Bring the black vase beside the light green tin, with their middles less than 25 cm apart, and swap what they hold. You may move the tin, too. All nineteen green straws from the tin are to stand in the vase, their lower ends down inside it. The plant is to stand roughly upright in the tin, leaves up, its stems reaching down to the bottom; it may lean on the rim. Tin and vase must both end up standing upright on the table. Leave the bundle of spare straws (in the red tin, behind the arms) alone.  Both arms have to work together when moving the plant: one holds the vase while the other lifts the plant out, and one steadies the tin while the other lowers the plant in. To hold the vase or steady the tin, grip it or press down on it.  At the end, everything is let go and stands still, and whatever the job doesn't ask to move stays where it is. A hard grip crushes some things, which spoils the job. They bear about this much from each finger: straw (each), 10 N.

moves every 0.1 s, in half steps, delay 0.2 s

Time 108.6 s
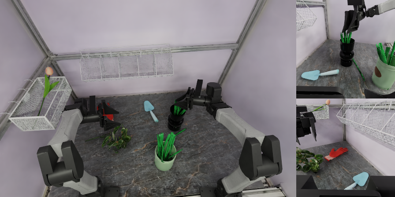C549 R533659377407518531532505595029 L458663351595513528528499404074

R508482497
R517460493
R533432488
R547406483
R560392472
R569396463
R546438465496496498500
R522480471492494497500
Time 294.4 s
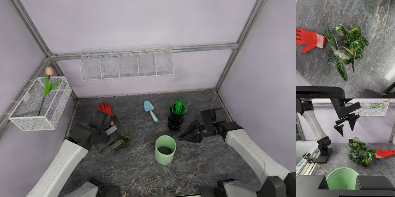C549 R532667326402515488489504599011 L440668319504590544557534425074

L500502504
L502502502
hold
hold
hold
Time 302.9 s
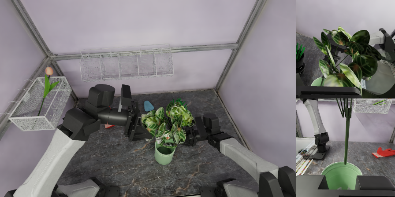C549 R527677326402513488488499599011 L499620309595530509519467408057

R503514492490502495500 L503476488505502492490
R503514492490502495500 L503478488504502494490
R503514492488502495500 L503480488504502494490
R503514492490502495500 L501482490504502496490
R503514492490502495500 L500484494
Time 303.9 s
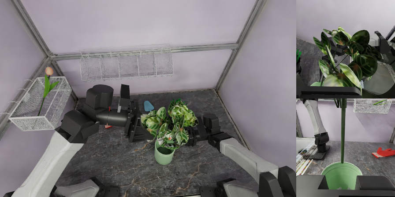C549 R527677326402513488488499599011 L500617307596526508516468407057

R503514492490502495500 L500504502
R503514492490502495500 L500504502
R503514492490502495500 L500504502
R503514492490502495500 L500504502
R503514492490502495500 L500504502
R503514492490502495500 L500504502
R503514492490502495500 L500504502
R503514492490502495500 L500504502
R503514492490502495500 L500504502
R503514492490502495500
R503514492490502495500
R503514492490502495500
R503514492490502495500 L500528500498496498490
R503514492490502495500 L500552498498492496490
R503514492490502495500 L500578498500492496490
R503514492490502495500 L500580498504494494490
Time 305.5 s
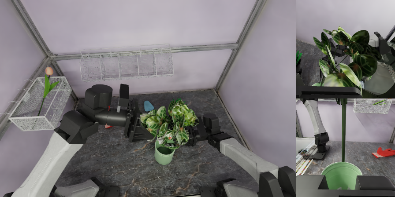C549 R527677326402513488488499599011 L499618307596526508516468407057

R503514492490502495500 L504572504511496493490
R503514492490502495500 L506570506513496491490
R503514492490502495500 L506570504517498491490
R503514492490502495500 L506572502521498491490
R503514492490502495500 L506572500526498494490
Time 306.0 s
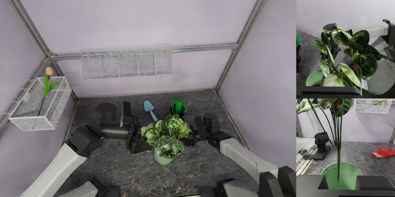C549 R527677326402513488488499599011 L498638305596528509519466408057

R503514492490502495500 L504572500530498494490
R503514492490502495500 L504570502532498494490
R503514492490502495500 L502566506535498492490
R503514492490502495500 L503546510531498492490
R503514492490502495500 L503536510528498494490
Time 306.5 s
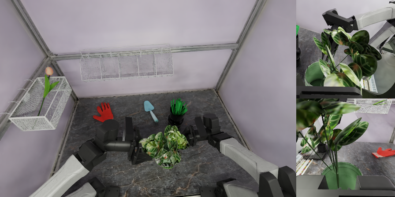C549 R527677326402513488488499599011 L498657302596527511518474405057

R503514492488502495500 L503538508522496497490
R503514492490502495500 L502540506520498497490
R503514492490502495500 L500532506520498497490
R503514492490502495500 L500526504518498497490
R503514492490502495500 L500522502518498497490
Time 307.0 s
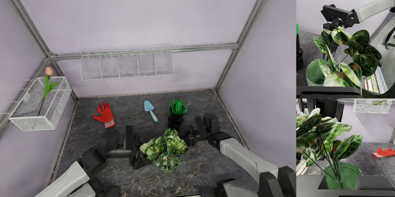C549 R527677326402513488488499599011 L499665302596525514518484403056

R503514492490502495500 L500516504514498497490
R503514492490502495500 L498518504514498497490
R503514492490502495500 L498520504514498499490
R503514492490502495500 L498524502514500499490
R503514492490502495500 L500522502514500499490
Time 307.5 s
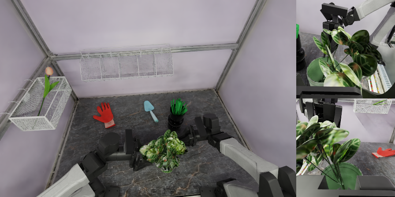C549 R527677326402513488488499599011 L498667302596523516519489402056

R503514492490502495500 L500518502510500499490
R503514492490502495500 L498514502508500499490
R503514492490502495500 L498512502506498498490
R503514492490502495500 L498512502506500498490
R503514492490502495500 L498512502506500498490
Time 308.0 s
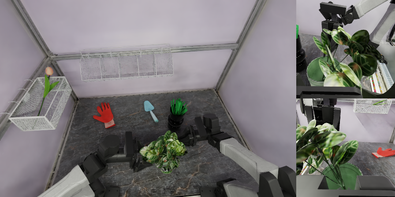C549 R527677326402513488488499599011 L499669302596523516518492402056

R503514492490502495500 L498512502506500498490
R503514492490502495500 L498510502
R503514492488502495500 L498508502
R503514492490502495500 L500504502
R503514492490502495500
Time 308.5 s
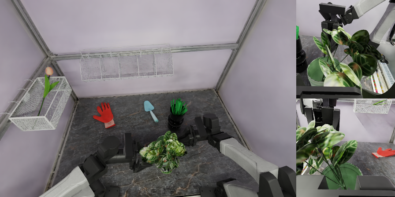C549 R527677326402513488488499599011 L499670302596521516518494402056

R503514492488502495500
R503514492488502495500
R503514492490502495500 L498502500500498502519
R503514492490502495500 L498502500500500502519
R503514492490502495500 L500502500498500502518
R503514492488502495500
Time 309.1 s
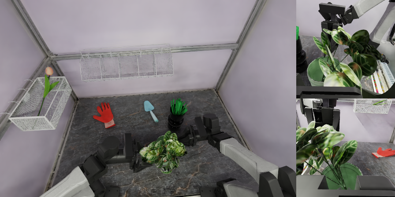C549 R527677326402513488488499599011 L499670302596521517518495402065

R503514492488502495500
R503514492490502495500
R503514492490502495500
R503514492490502495500 L492500497
R503514492490502495500 L484498497
R503514492490502495500 L470494494
R503514492490502495500 L459486491
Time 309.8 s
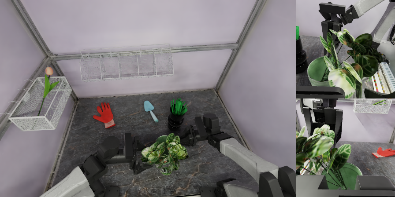C549 R527677326402513488488499599011 L498671302596522517518495402074

R503514492488502495500 L453480487
R503514492490502495500 L453478481500506498500
R503514492490502495500 L455476477500508498500
R503514492490502495500 L456474475500510498500
R503514492490502495500 L456474473500512498500
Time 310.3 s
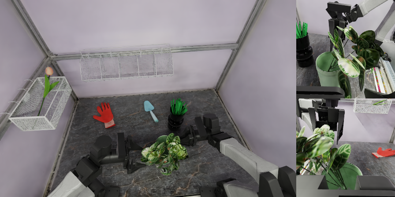C549 R527677326402513488488499599011 L489669303595522521523495403074

R503514492490502495500 L456476471498512498500
R503514492488502495500 L464478469498514498500
R503514492490502495500 L474480466498516498500
R503494492490502495500 L488484467500516498500
R503474492490502495500 L496486472500514496500
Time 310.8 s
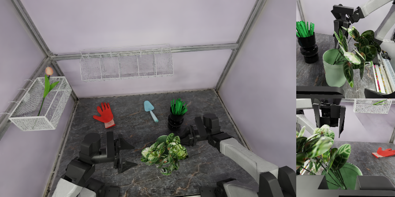C549 R527677326402513488488499599011 L481666303595522523524495403074

R503468492490502495500 L499488480500510496500
R502462494492502495500 L501486486502506496500
R502462498 L501484490502504496500
R500460500 L501484492502504496500
R514460503508500503500 L501484492
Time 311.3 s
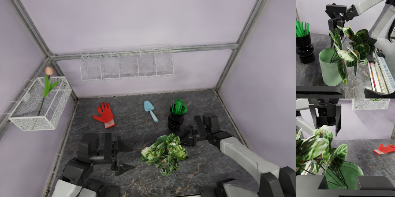C549 R527677325402516489490508599011 L480666300596522518520494402074

R528458506510500503500 L500486496
R540458507512502503500 L500494498
R548458505512502505500
R548462497510506507529
R545462491507510509529
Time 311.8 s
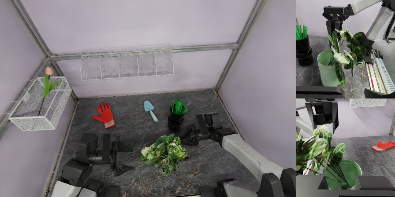C549 R532676326402519491492508599011 L480664299597521516518495402074

R537460490509512509517
R529454492511512509530
R522456494513510509531
R520462493511510509520
R518466495509510509500
